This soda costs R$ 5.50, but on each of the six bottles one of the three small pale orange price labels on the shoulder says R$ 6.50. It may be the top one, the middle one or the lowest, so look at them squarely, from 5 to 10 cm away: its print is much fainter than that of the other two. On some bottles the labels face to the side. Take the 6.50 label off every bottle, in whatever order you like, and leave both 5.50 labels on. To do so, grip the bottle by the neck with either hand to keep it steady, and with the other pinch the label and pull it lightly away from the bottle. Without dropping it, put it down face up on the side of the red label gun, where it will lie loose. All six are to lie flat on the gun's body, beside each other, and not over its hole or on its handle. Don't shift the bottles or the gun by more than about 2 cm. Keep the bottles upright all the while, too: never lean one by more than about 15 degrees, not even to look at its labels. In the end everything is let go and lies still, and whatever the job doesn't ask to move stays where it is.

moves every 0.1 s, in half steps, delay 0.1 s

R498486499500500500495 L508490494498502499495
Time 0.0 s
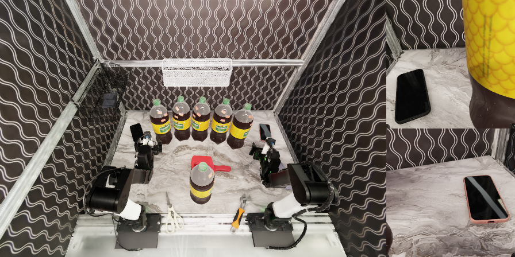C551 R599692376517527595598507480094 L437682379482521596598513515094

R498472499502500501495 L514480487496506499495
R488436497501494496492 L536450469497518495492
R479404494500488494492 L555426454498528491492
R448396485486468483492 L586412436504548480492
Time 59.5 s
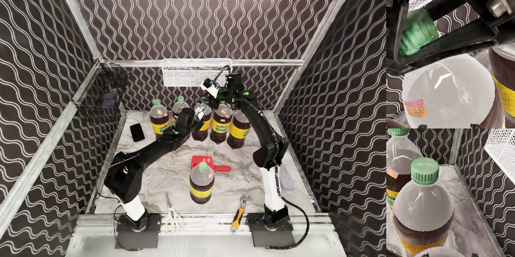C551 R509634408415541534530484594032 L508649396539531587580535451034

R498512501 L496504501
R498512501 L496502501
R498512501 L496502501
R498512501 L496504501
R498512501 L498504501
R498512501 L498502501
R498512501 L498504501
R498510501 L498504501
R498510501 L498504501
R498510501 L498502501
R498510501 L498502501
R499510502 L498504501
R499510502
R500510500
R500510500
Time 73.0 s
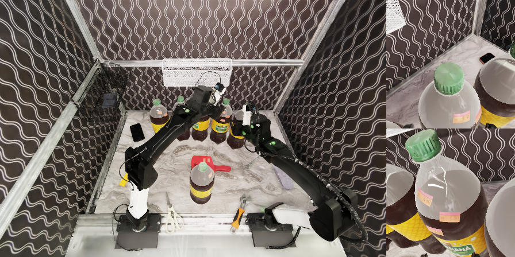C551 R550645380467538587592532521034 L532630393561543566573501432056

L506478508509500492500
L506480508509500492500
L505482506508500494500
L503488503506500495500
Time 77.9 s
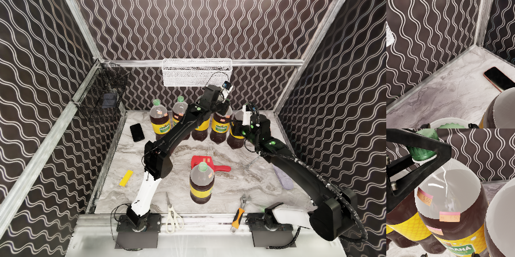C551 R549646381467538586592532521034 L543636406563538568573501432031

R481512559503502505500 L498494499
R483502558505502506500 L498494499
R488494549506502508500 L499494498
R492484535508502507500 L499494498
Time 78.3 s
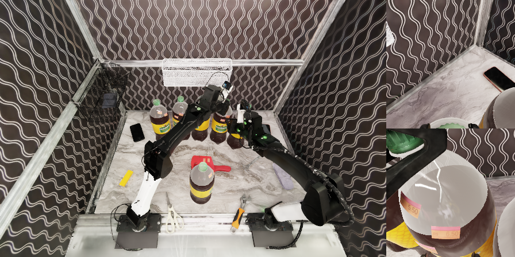C551 R546652388468542585593532520034 L543636406563538568573501432031

R493484529508502507500 L499494498
R498484520508502507500 L498496499
R500486515507502504500 L498496499
R502486509505500504500 L500496500
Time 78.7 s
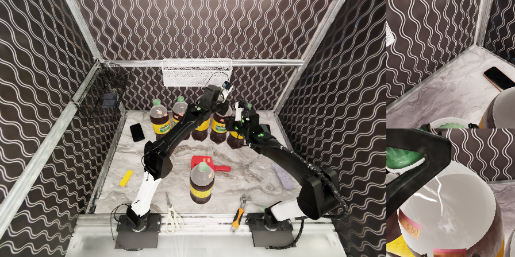C551 R544651391467540586592533520034 L543636406563538568573501432031

R502488509505500504500 L501494498
R504490507 L500496500
R504490507 L498496499
R504492507 L498496499
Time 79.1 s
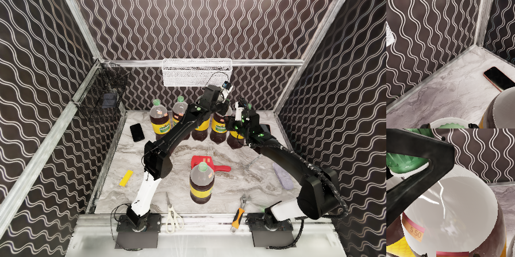C551 R544651392466539586592534521034 L543636406563538568573501432031

R503496505 L501496498
R501498502 L501496498
L500496500
L498496499
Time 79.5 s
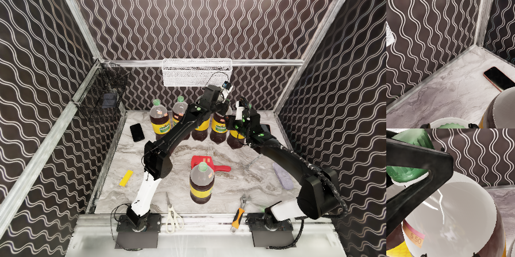C551 R545650392466537586592534521034 L543636406563538568573501432031

L500496500
L500496500
R501502502500502500495
R501502502500502500495 L500496500
R501502502500502500492
R499502502500500500492
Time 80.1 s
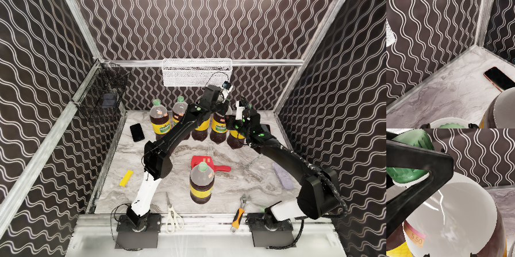C551 R544649392466537586591535521029 L543636406562538568574501432031

R499504502498500499492
R499504502498500499492
R499504502498500499492 L502496499
R500504500498500499492 L503496497
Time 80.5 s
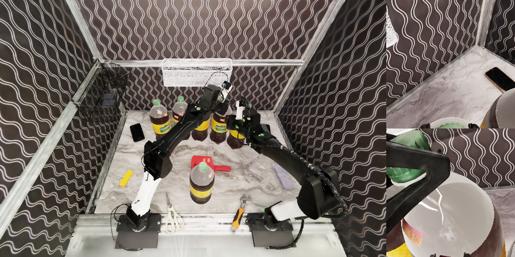C551 R545649392466537587591535521021 L543636406562538569574501433031

R500504500498500499495 L503496497
R500504500498500499495 L503498497
R500504500498500499506 L503496497
L503498497
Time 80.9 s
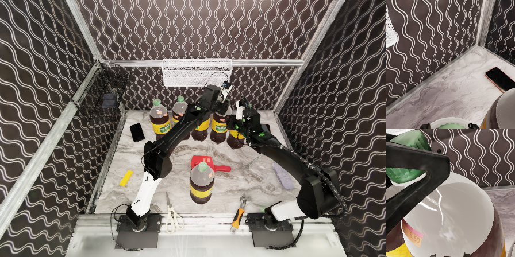C551 R545649393466537587591535521021 L543636406562538569574501433031

L503498497
L503496497
L503498497
L502496499
L502498499
R502500494 L502498499
R504498487 L502496499
R509494478 L502498499
R511492470
R506496443497494495500 L502496499
R501500419495488490500
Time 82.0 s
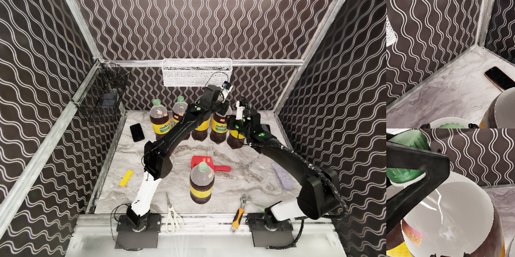C551 R545649392466538586592535521021 L543636405562538568574501432031

R490516393491474466500 L494496505
R476534376488462442500 L496496505
R469554378487450423500 L497496503
R477572385484444412500 L497496503
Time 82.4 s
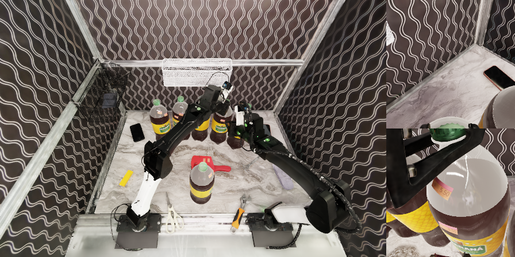C551 R542650379462545581592523531021 L543636405562539568573501432031

R482588399480436411500 L497496503501500498526
R482588405478430412500 L497498503501500498526
R470598416469424420500 L497502503500500500515
R463614420459420426500 L498514501
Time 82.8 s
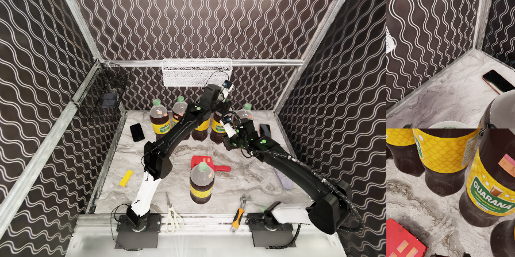C551 R537661366463568563582492557021 L544633405564536568573501431056

R464614425453422426500 L499526504494498505500
R468606426451424427500 L499528502493498504500
R475580430458428431500 L499528504494498505500
R484564433461432434500 L499528504494498507500
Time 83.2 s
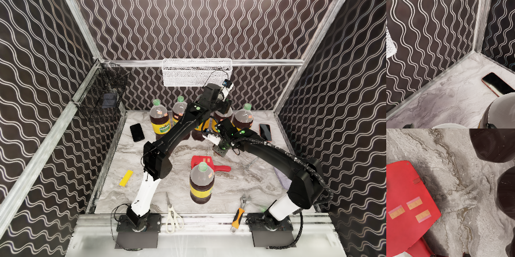C551 R528679361474591534551483584021 L544632405564535569573501431056

R490544435470438447500 L499526504494498505500
R491530439474442459500 L499526504494498505500
R495516444482456476500 L499520504
R497504453489466488500 L501520504
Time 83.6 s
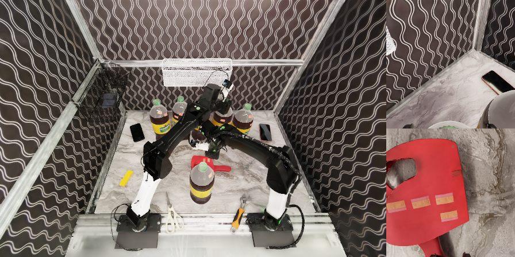C551 R522687356488598515521488597021 L543632405564536568573501431056

R505496462492478493500 L501518504
R507494469493486496500 L503516503
R508494471493490496500 L503514503
R508494471493492496500 L503514503
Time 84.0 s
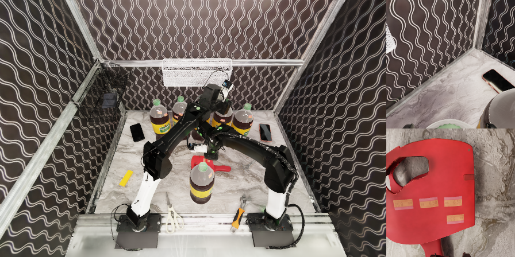C551 R521687354489598514513488598021 L543633405563537568573501432056

R508494471493492496500 L501514504
R508494471493492496500 L503512503
R507494475494494498500 L501510502
R506494481496496499500 L502508501
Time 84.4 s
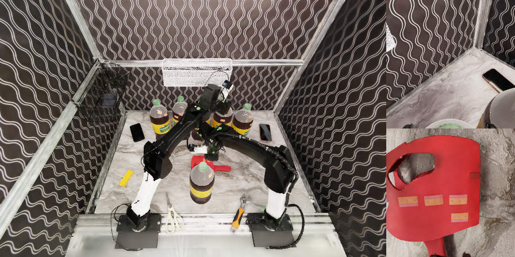C551 R521687353490599512511489599021 L543634405563537568573501432056

R505492489
R504492493
R503492497
R501496498 L500496500
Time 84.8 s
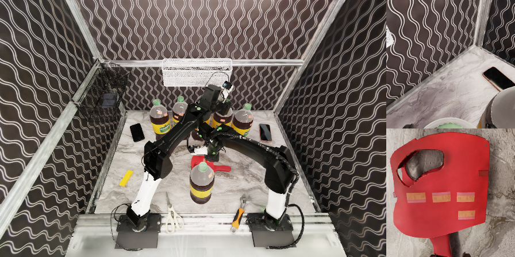C551 R521687351491599510509491599021 L544635405563538568573501432056

L500496500
R501504498 L500494500
R500504500 L500494500
L500496500
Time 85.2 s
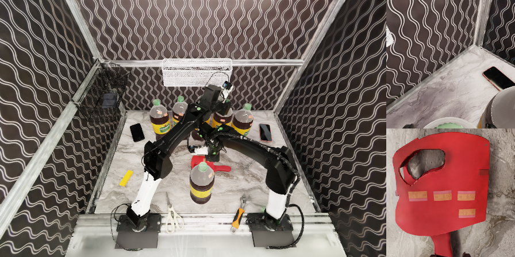C551 R522686351490599510509491599021 L543635405563538568573501432056

L500494500
L500496500
R499512502 L500496500
R499524502 L500496500
R498548501 L500496500
R494566507 L500496500
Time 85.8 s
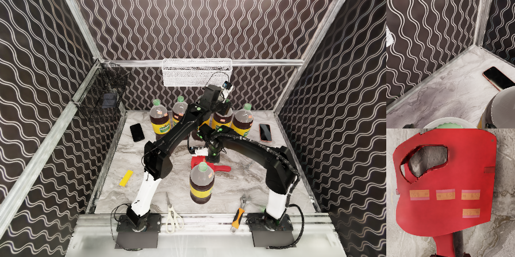C551 R522689350492599509509492599021 L544635405563538568573501432056

R489572509 L500496500
R485568514503500505500 L500496500
R482556518505500506500 L500496500
R485550516 L500496500
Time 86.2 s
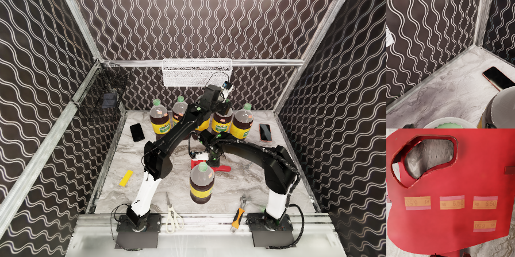C551 R523698349491599509509492599021 L544635405563538568573501432056

R488546513 L500496500
R491542510
R493534508
R496528507
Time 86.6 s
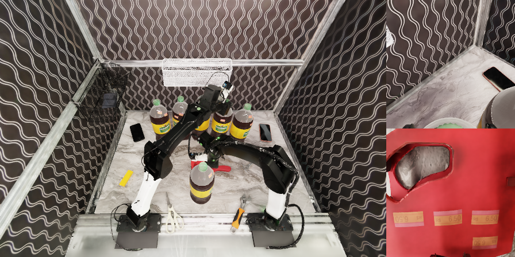C551 R522702350489599511509490599021 L544635405563538568573501432056

R496522505498500499514
R497522503496500499508
R499522504
R499522504
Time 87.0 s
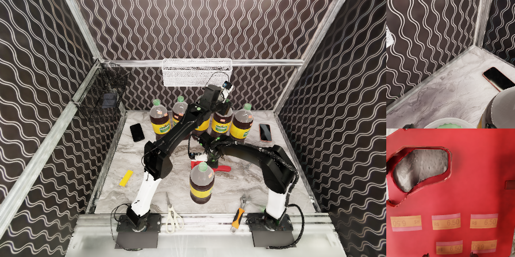C551 R521702350489599511509490599030 L544635405563538568573501432056

R501520504
R499510504
hold
hold
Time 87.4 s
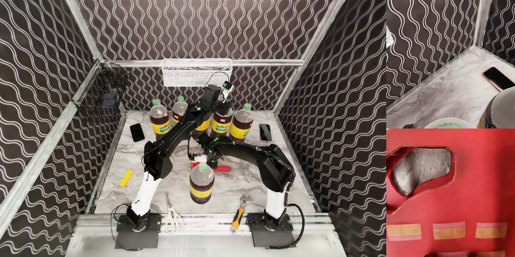C551 R521705350490599509508492599029 L544635405563538568573501432056

hold
R499488502
R499474502
R514444502501502498500
R527416502499506498500
R559384505498520506500
R587358509499532516500
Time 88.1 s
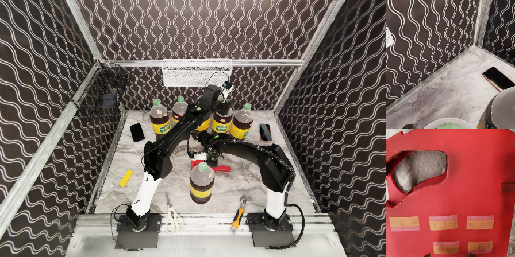C551 R522700351490599509510492599029 L544635405563538568573501432056

R613344514501548538505
R617344520503558553505
R615362521500566563500 L492492491
R609384518495568567500 L486488483
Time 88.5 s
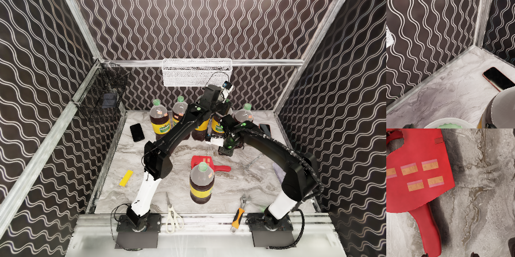C551 R539677358474595518536492593033 L544635405563538568573501432056

R600394521494568571500 L470478466
R595394524496568572500 L454458449
R586388527501566567500 L455428433503502497500
R579382529507564562500 L462408424504506493500
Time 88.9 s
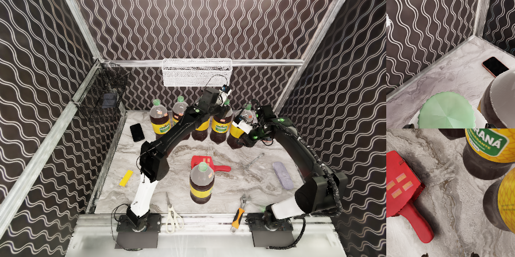C551 R560662364455584532570511571033 L540638401562542566573501432056

R569378535513558554500 L500418423509504490500
R565372542519554547500 L536450421509500492500
R548380541525544536500 L575490428511510497500
R536392540529536529500 L595512440514518502500
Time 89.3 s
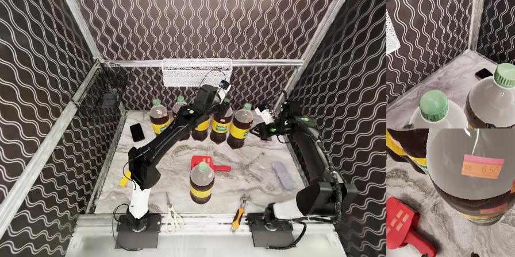C551 R574649371450571550585528545033 L540624390565534568572501431056

R518414530528524519500 L579520471517518499500
R512424524526516512500 L568526497522516496500
R506438516523510507500 L548542514518510497500
R504448507520506504500 L538552513515506500500
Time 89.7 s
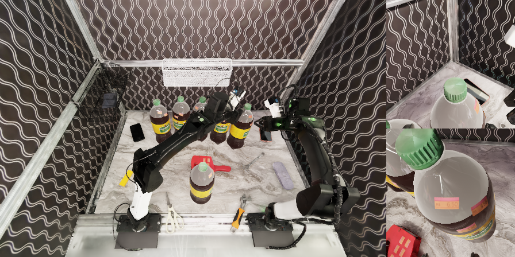C551 R577642376451563561587532537033 L553623383572526565566505425056

R503454503516504503500 L524538509510504501500
R502458499514502502500 L518520503508504500500
R503458497514502502500 L513510500506504500500
R501458498514502502500 L511518497
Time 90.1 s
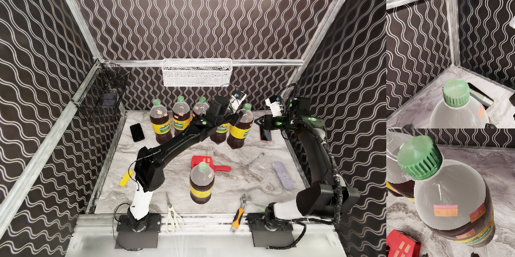C551 R578641377451561562587532536033 L555626385573522565565507425056

R501462498512502501500 L511526497501504504500
R499472498510502501500 L509526496500504506500
R500486500 L509522496498504506500
L507518498
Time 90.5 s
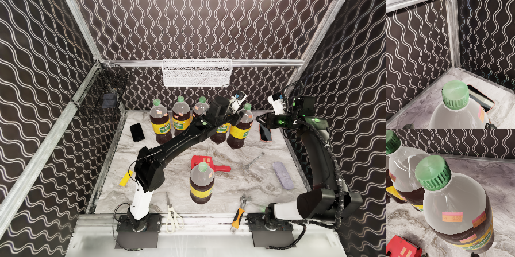C551 R578635377452557567588531537033 L555627385573521565565508424056

R501508502 L506516500
R501510502 L504512499
R499510502 L502508499
R502510501
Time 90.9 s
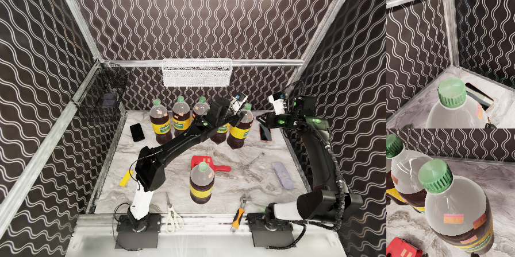C551 R578635377452556567588530537033 L556628385574522564564509424056

R502510501
R500510500
R500510500
R500510500
R500508500
R502504501
R501502502
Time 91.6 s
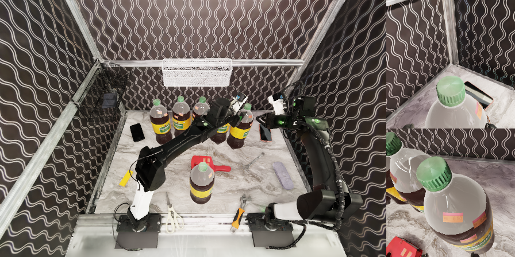C551 R578636377452557567588531537033 L556629385574522564564509423056

hold
hold
L510500509
L520504516
L540510535
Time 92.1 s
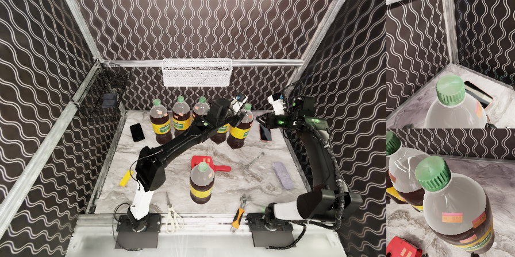C551 R578636377452557567588531537033 L557630385574523564564509423056

L554514545
L552510542
L544512536
L528504525
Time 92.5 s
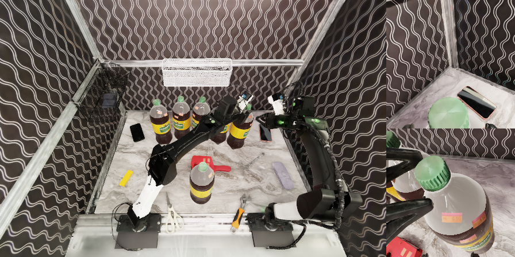C551 R578636377452557567588531537033 L565633392574523563563509423056

L518494518
L505492510
L499492504
L497494503502498501495
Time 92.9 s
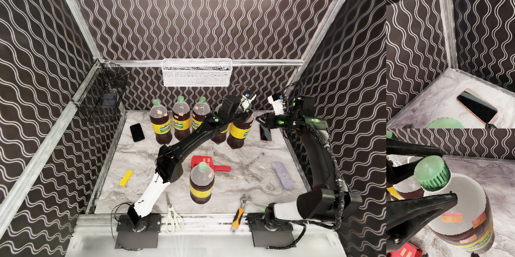C551 R578636377452557567588531537033 L569634395574523563563509423056

L499492504502498499495
L499490504502498499492
L499490504502498499493
L499492504502498499492
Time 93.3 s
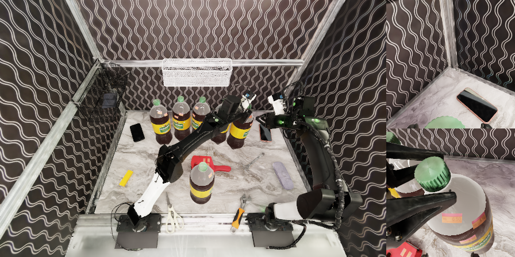C551 R578636377452557567588531537033 L569634395574523563563509423047

L499494504502498499492
L499498504500500500492
L501498502500500500492
L501500502500500500492
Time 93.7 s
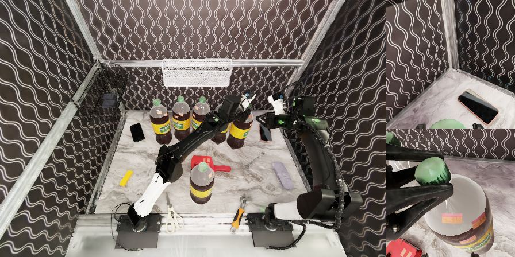C551 R578636377452557567588531537033 L569634395573523564564509424036

L501500498500502500492
L501500498500502500492
L501500498500502500495
R493508508 L501500498500502500495
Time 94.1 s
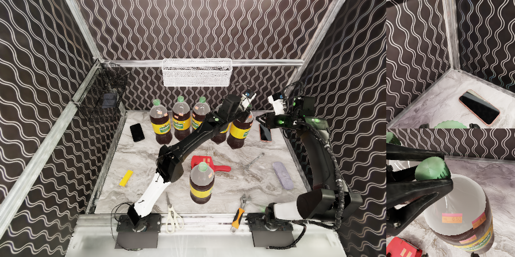C551 R578636377452557567588531537033 L569633395573523564564509424032

R489514518 L501500498500502500506
R479528536
R471538550500502500500
R469540549
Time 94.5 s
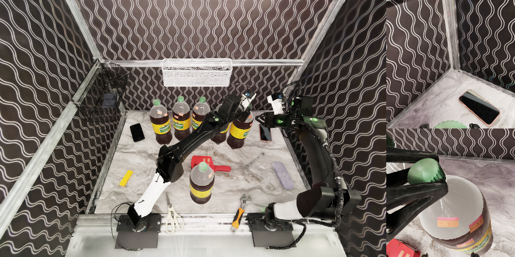C551 R577638380453558567588531536033 L569633395573523564564509424032

R472536544
R482524534
R484516527
R487514517
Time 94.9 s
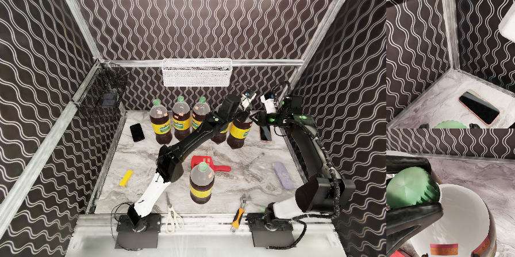C551 R574642385453558566588531535033 L569633395573523564564509424032

R488512511
R490512507
R490512505
R491512504
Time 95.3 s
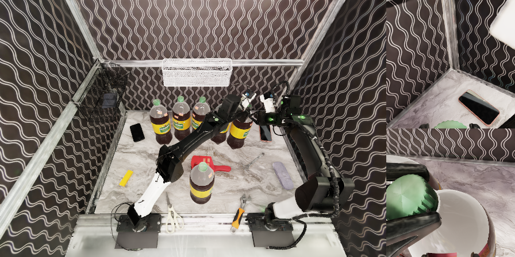C551 R574642387454558567589530535033 L569633395574522564564509423032

R489512503
R491512502
R495506503
hold
